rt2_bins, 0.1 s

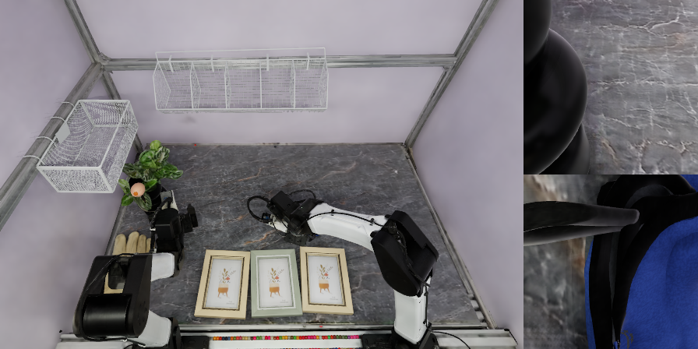R 336 -60 39, 41 -13 -90, 86 -29 43, 9. L 382 346 86, 88 24 -40, 25 -97 -5, 91. Camera -108 67 872, 63 -1 -78, -1 -100 0

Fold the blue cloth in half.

0 127 128 127 128 128 128 255 128 128 128 128 128 128 0
